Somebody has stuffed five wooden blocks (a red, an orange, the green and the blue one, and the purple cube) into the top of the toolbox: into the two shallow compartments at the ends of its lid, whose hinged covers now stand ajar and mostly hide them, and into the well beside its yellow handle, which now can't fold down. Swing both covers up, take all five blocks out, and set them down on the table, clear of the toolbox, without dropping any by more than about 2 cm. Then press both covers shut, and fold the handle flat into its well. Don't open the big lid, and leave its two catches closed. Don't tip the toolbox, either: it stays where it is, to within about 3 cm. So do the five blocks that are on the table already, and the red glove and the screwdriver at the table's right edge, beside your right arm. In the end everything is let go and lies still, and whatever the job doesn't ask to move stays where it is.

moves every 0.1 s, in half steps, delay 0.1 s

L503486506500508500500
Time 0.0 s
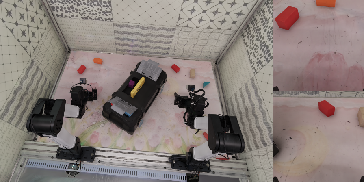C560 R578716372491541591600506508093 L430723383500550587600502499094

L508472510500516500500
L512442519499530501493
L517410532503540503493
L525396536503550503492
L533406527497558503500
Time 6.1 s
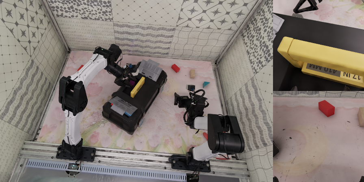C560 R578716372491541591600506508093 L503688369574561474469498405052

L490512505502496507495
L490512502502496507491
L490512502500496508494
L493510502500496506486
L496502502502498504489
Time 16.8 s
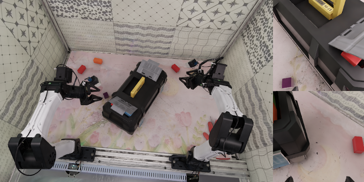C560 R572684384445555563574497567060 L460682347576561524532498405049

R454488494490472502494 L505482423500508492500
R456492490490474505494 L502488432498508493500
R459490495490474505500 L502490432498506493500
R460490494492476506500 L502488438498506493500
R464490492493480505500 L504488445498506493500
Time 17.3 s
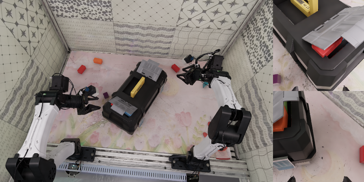C560 R567682386440558555566497575055 L460680334577560522529499404049

R467492489493484505500 L505490459498504493500
R468492490493484505500 L504492463498504493500
R471492493493486507500 L503490467498504493500
R473494494493486507500 L504488469501504493500
R471496493493486507500 L505490467501504493500
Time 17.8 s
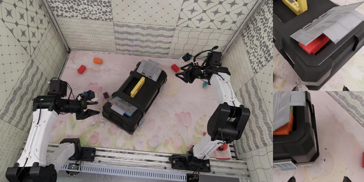C560 R565681387437559551561497579055 L460680329577560521528498404049

R470494494495486506500 L505490467501504493500
R470492494495486506500 L506488470501504493500
R473492492496488507500 L504490477500502494500
R477494490496490507500 L503490481500502494500
R478496488495490509500 L503490484500502494500
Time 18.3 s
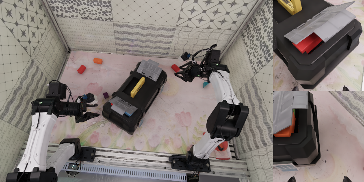C560 R564680388436560548559497581055 L460680326578559521527499404049

R480496490495492509500 L504492487500502494500
R478496491495492509500 L505492488500502494500
R483496492496494507500 L504490490500502494500
R488496495499496504500 L504492490500502494500
R494498497 L501494493
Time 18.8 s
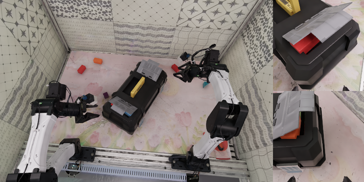C560 R561680387433559545556501583055 L460679325579558520527498404049

L501494496
L501496499
hold
hold
hold
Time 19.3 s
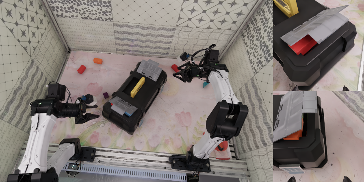C560 R561680386432558545556501583055 L460679324580557520526497403049

R489506509500498500500 L512508505
R477514520 L523518507
R455522535500496500500 L545530513
R442528547501496499500 L555538523500492503500
R456520543 L543530533502488504500
R457510548 L545514549503480503500
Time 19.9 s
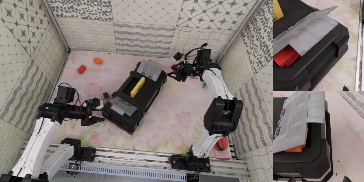C560 R552684390429558540550503586055 L468683321581557513518496402049

R457500553503506497500 L553502558506478503500
R457496553503508497500 L555500552506482503500
R460500547501508496500 L548500551504482501500
R478502531500508497500 L525500550504480501500
R487500523503508497500 L511500542506482500500
